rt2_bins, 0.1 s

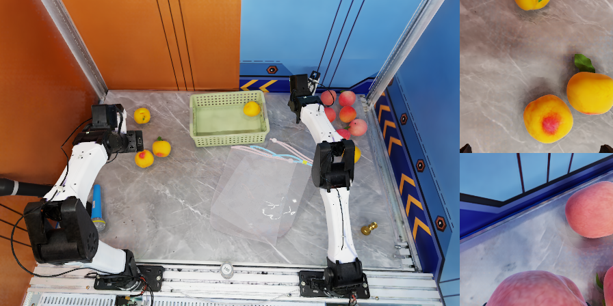R 657 -281 78, 67 -36 -65, -47 -88 1, 54. L 395 350 155, 54 6 -84, 12 -99 0, 82. Camera -99 -11 933, 51 3 -86, 3 -100 -1

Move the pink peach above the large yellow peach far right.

0 128 128 126 128 129 128 118 128 128 128 128 128 128 29
